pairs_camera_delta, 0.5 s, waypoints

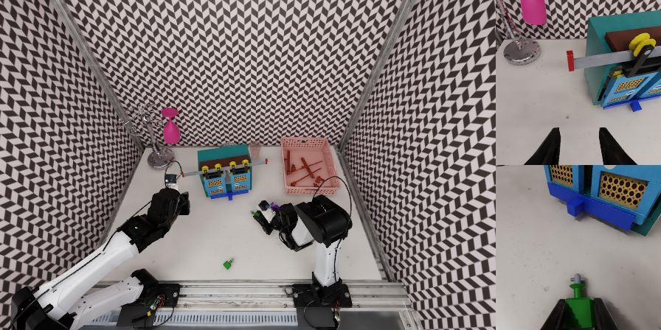R 43 225 936, -73 -14 67, 59 -62 51, 26. L -250 111 784, 1 -34 94, 100 -1 -1, 36. Camera 878, -1 -64 -77

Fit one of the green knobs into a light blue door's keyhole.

R: position x=+1 y=+0 z=+0 rotation rx=+0.5 ry=+0.0 rz=+0.0 grip=-26 | L: position x=+0 y=+0 z=+0 grip=+1
